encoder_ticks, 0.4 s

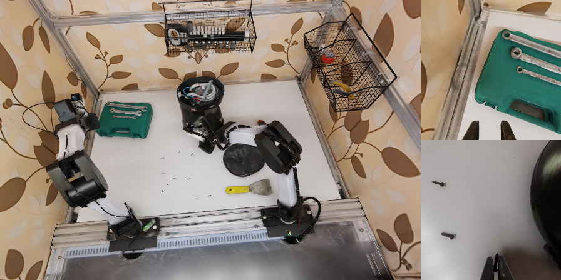R joints 39 114 71 -17 -9 -20, 345 15 33, 29 44 -85, 88 -48 5, 4. L joints 25 95 73 -25 11 11, 424 474 174, 69 13 -71, 18 -98 -1, 19. Camera -190 -1 956, 52 -2 -86, -8 -100 -2
2489,3344,2856,1858,1947,1817,4,2329,3124,2875,1765,2172,2172,19

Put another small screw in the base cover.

2477,3197,2770,1771,1951,1749,0,2329,3124,2875,1765,2172,2172,19
